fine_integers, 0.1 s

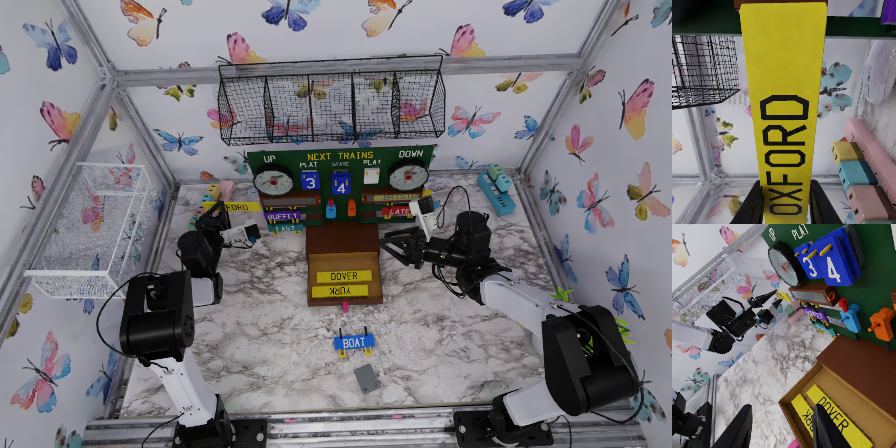R 359 -78 223, 38 91 -17, 71 -40 -57, 43. L 509 331 168, 100 -9 -4, -4 -3 -100, 29. Camera -89 36 945, 57 0 -82, -3 -100 -2
35925,-7805,22319,-17738,-5056,-9696,4326,50881,33068,16793,-12173,12912,-12742,2909

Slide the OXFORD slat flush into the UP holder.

37668,-9261,21782,-17853,-6363,-12119,4890,51894,35012,17157,-12119,12143,-12037,1768
